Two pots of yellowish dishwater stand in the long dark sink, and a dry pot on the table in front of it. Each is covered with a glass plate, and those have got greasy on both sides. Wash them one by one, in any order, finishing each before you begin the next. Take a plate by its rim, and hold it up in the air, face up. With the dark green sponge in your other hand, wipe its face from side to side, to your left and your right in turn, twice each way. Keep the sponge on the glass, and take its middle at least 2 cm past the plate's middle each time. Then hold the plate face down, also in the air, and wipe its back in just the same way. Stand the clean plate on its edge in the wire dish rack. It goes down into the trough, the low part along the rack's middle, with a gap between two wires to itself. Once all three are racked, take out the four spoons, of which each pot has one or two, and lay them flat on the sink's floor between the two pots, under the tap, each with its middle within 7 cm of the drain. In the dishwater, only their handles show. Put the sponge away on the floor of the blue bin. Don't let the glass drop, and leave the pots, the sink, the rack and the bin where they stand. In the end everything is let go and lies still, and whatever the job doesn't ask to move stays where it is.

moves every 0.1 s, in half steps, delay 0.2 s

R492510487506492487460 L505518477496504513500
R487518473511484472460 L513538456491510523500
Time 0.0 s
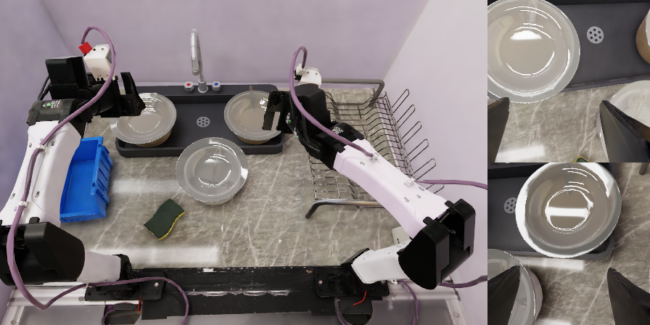C558 R527651384482543588597523508083 L428646387514556582599486492084

R482522466516478464466 L516554436486514534500
R484502468525476461493 L521548423487518540500
R494478483529484470500 L512528436492514537500
R499470488531486474500 L506530437492514535500
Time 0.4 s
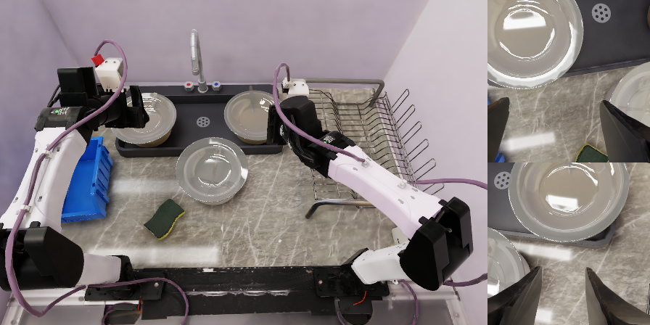C558 R524660378480548586598511517041 L431654381514563577599494487084

R497470488531486474500 L504538435490514533500
R496478486529486472500 L506546433488516534500
R494482485527486473500 L509550428485516528500
R494480487525486475500 L511548428487516524500
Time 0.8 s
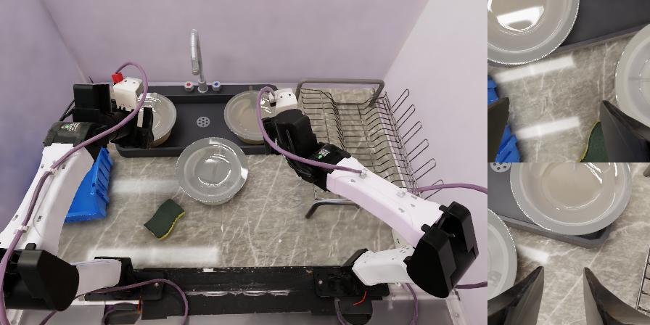C558 R522662374477544587596494529039 L434660371510569572597508478084

R494480487525486475500 L511550426486516520500
R497476490522490481500 L507536443490512515500
R497476490522490481500 L509536442489512509500
R497478488522488481500 L511540440487510506500
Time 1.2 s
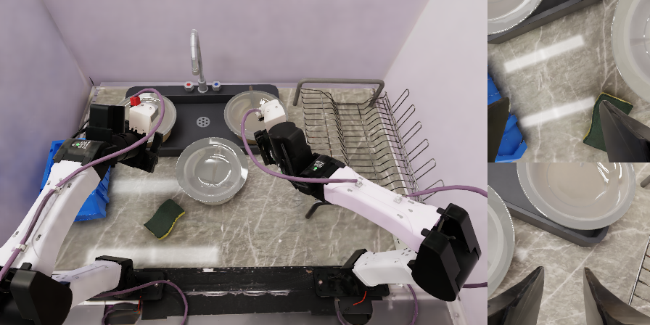C558 R519665370474542587590479538039 L437669360510575565594516468084

R494484485521486477500 L515552428484512504500
R497482488520490483500 L513540440486510504500
R495480489520490483500 L515540442486510500500
R494480487520488481500 L517542440485510496500
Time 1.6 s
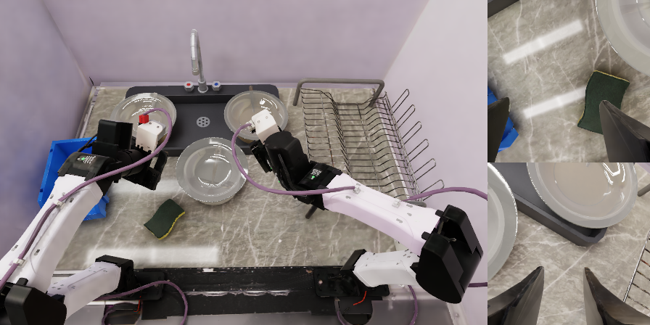C558 R518667366471541586584467544039 L439676351511580559591516462084

R494484483520486479500 L521554427481510494500
R495480489518488484500 L518542437485508494500
R497482488518488484500 L523540439485508492500
R495484489520488483500 L523542439483508490500
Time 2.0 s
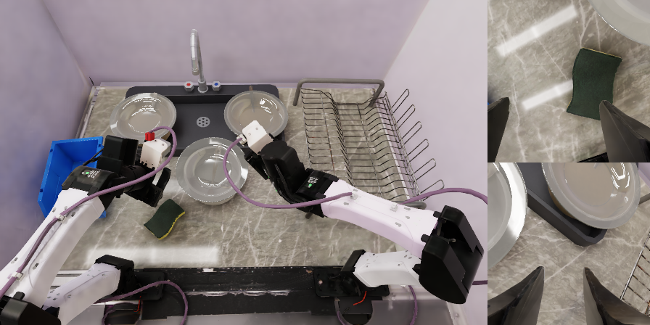C558 R516669363468541585575456550039 L441684342513584552589513456084

R492488483520484479500 L527554426478508489500
R492484487518488486500 L522542437483506490500
R490486483522484481500 L517524460489502491500
R487488477525478477500 L512506480493500493500
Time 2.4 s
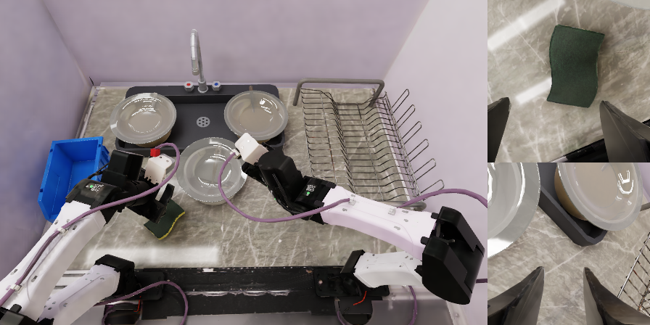C558 R514672359464542584565447554039 L443691333518587545587507451084

R482496468529472470500 L507502491495498495500
R480498466530470468500 L507502491
R478496468535470470500 L505502493
R478494470537470471500 L505502493
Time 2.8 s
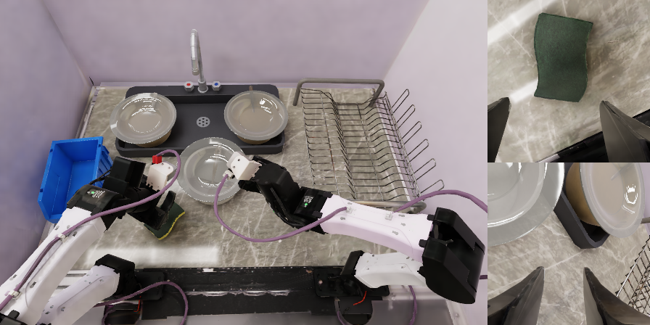C558 R512676354459542581548435558039 L444692330520588543587504450084

R476492471541468473500 L503502494
R472490471541468475500 L503502494
R470490471543468477500 L501502496
R468490472546470478500
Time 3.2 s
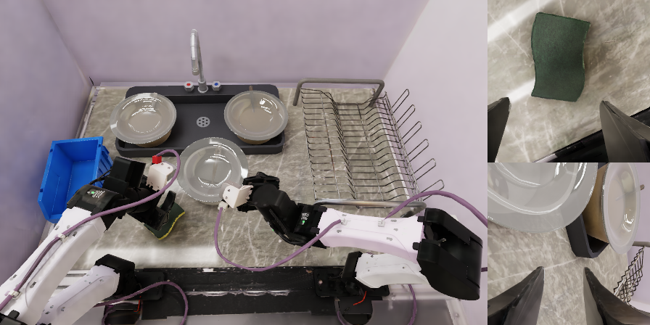C558 R509682346451541577523421557039 L445692329521588542587503451084

R471494475544472479500
R473492479540476483500
R476484485535482490500
R483474494528490499500
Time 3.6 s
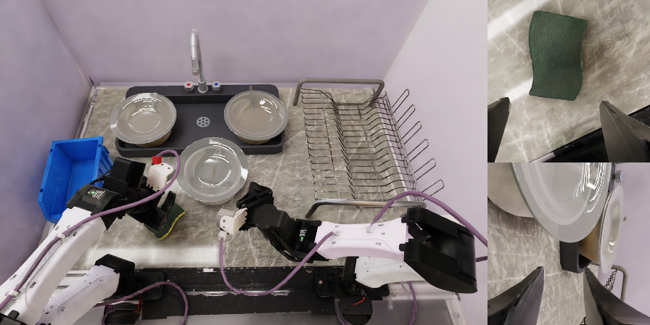C558 R505687340442537573500411545039 L445693329521588542587502451084

R485474496524492499500
R490478497522494499500
R489484493520494500500
R491490491520494498500
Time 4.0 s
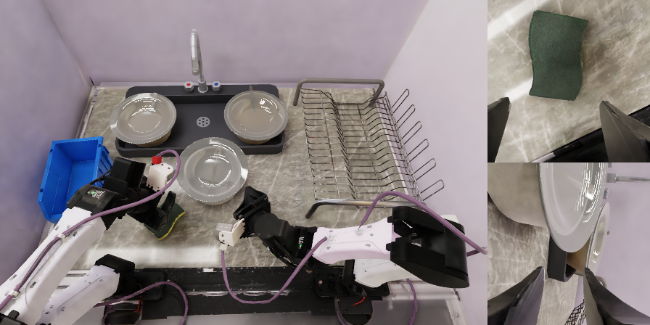C558 R503687337438532571491407534039 L445693329521588542587502451084

R491490491518494498500
R489486493518494500500
R492482497514496502500
R496482500511500505500
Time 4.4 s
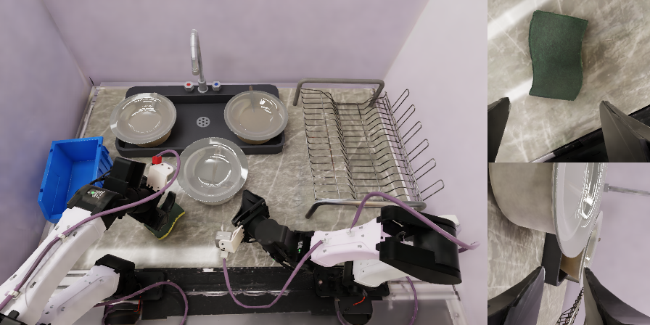C558 R502689335435531570484405528039 L445693329521588542587502451084

R498480502509502505500
R498482502507502507500
R498484502505502505500
R500486504505504505500
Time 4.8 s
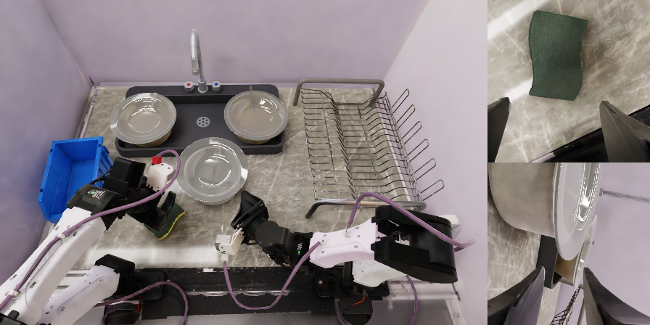C558 R501689335434529569483404524039 L445693329521588542587502451084

R500488504505504505500
R500490502
R500494502
hold
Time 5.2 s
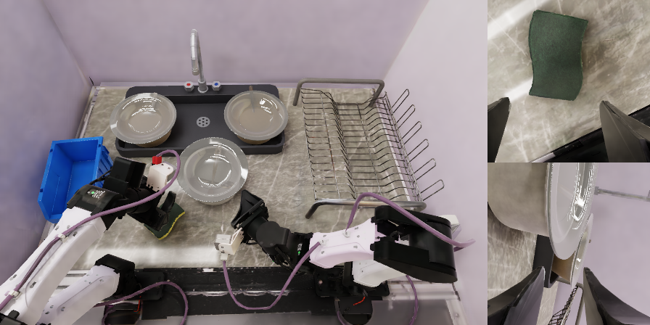C558 R501687335434527570485404522039 L445693329521588542587502451084

hold
hold
hold
R491518511 L500522504
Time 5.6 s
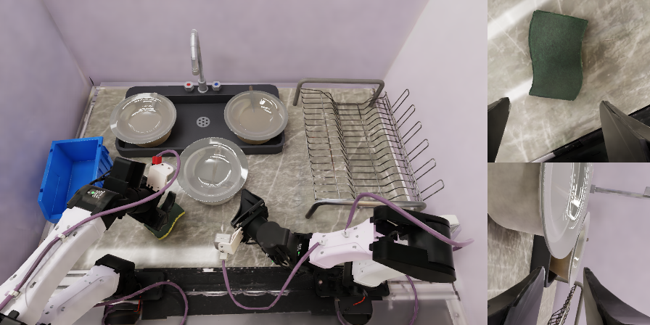C558 R501686335434525571486403521039 L445693329521588542587502451084

R483532522502500500500 L503546508500498500500
R476540531 L506570513
R472528534503498506500 L509568523506496499500
R469498528504496514500 L510546529510494499500
R462476523504494518500 L508532533514494496500
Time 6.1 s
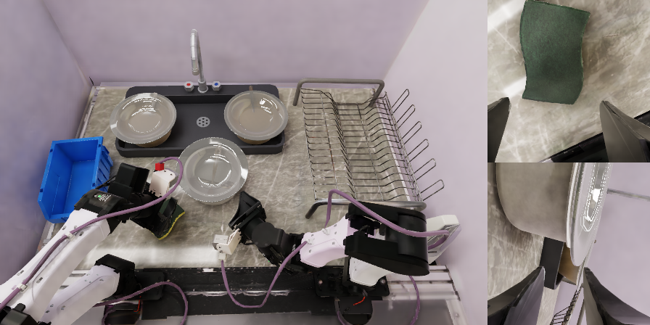C558 R500695337437529572481404522039 L445701327520590538587501451084

R458470521504494518500 L506526534514494496500
R458470521504494514500 L504526530512494497500
R464476519503496512500 L503516524510494497500
R468480516501496508500 L503510524510494497500
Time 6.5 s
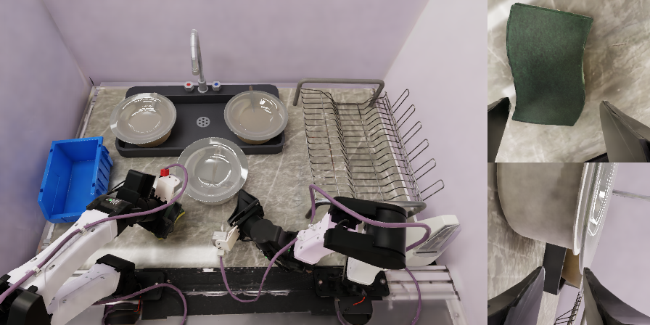C558 R499696340436527572483404521039 L446709328521590538587501450084

R470482516501496508500 L503510522510494497500
R470482516501496508500 L500510520508494497500
R472484518501496506500 L500514516506494499500
R474486515501496506500 L500512516506494499500
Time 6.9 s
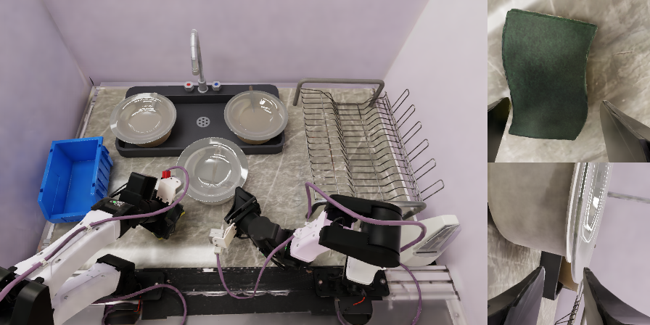C558 R497695342435526572484403520039 L446713329521590539587501450084

R472484516501496506500 L500512516508494499500
R473484513501496506500 L500508514508494499500
R475484511501496506500 L500502516508494499500
R479484511501496506500 L500498516506494499500
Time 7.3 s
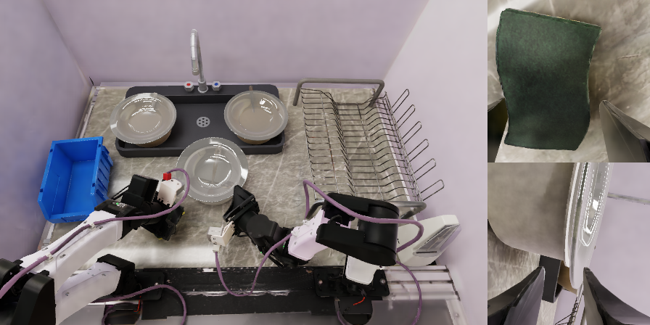C558 R496696343435526572484403520039 L446716329521590539587501451084

R479486511501496506500 L500498514504496498500
R483488508 L499498512
R490494503 L499496510
R496498499 L499498508
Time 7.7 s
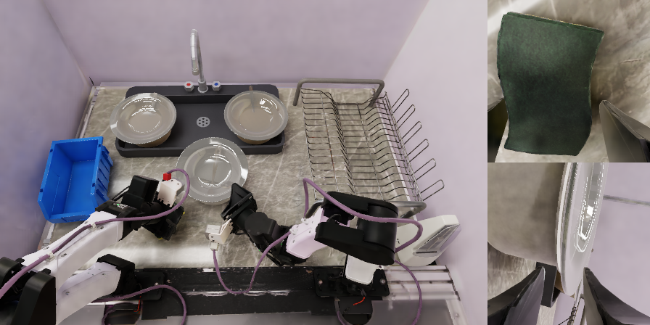C558 R494694344434524571486403520039 L446716330521589540587502451084

L499496506
L499498506
L499498504
L499498504
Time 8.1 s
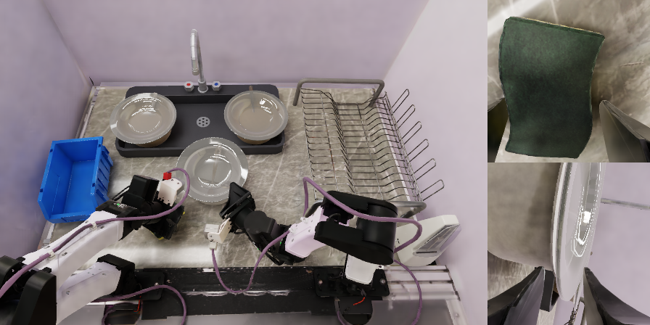C558 R493694344433524571486403520039 L446716330521589541587502451084

hold
hold
hold
hold
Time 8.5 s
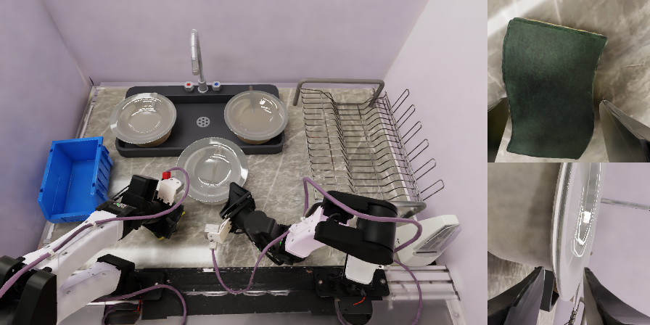C558 R493694344433524571486403520039 L446716331521589541588502452084

R500498502500502500461 L500498500502500500460
R500498502500502500461 L500498500502500500460
R500498500500502500475 L500498500502500500460
R502504500 L500498500502500500478
R504506500 L500498500502500500478
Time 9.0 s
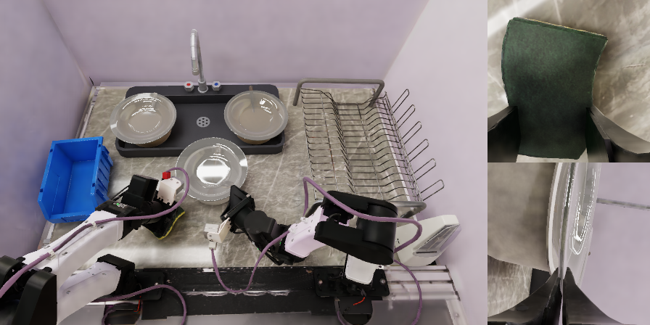C558 R492693344433523571487403519005 L446716331521589541588502452053

R504506500 L500498500500500500478
R504506500
R504506501
R504506501
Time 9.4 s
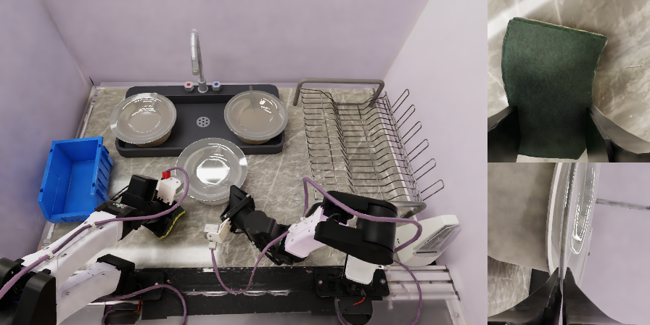C558 R492693344433523571487403519005 L446715331521588542588502452053

R504506501
R504506501
R504504501
R504504501
R504506501
R504506501
R504506501
R504506501
R504506501
R504504500
R504476500 L500470500
R504446500 L500442500
R504416501 L505402509500500498490
R502388504 L510376519499498494490
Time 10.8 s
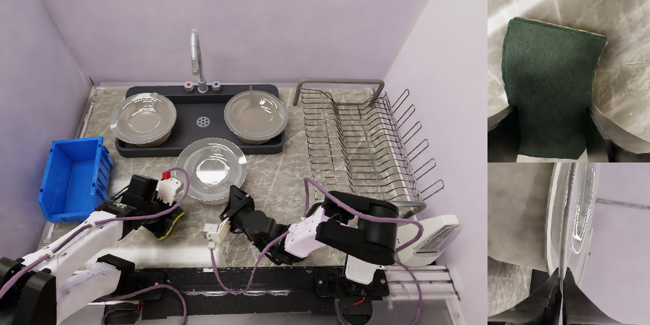C558 R492692344433524571486403520005 L446715330520589540588501452053

R508374519497506512497 L515366522491498489490
R512356535497512525497 L517368522480496486490
R506334535499512538497 L525372523478496485490
R491350523507504539497 L521418505480498488490
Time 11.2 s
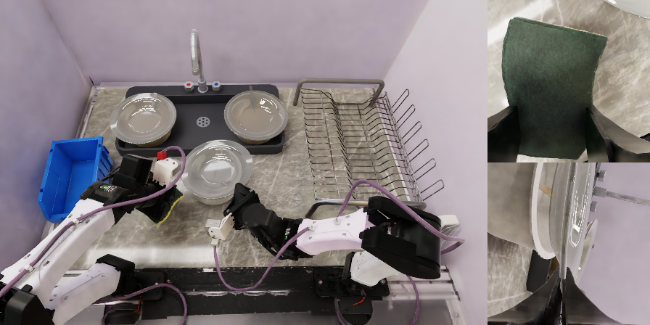C558 R497687344439536571479407529004 L448694337523587545589501454053

R479340511509500543497 L525420503483496490490
R453336480521486538497 L529410507496492497490
R451352480522484534497 L528422513500492498490
R449362482526484535497 L521450507
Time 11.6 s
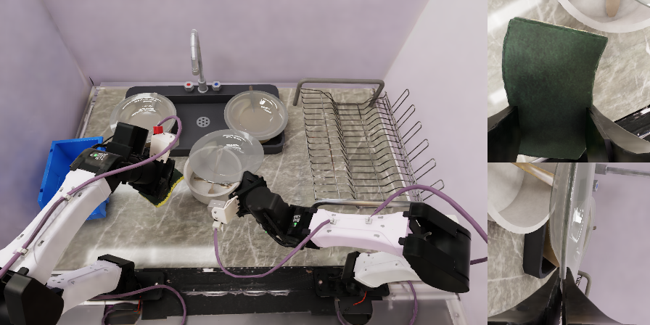C558 R502677348444538574487408537004 L450679342525588540590494457053

R440348467532478532497 L519448508504490503490
R444358475532480532497 L513460506503490506490
R449358480530484533497 L514460512506494503490
R459360493531488537497 L504482503
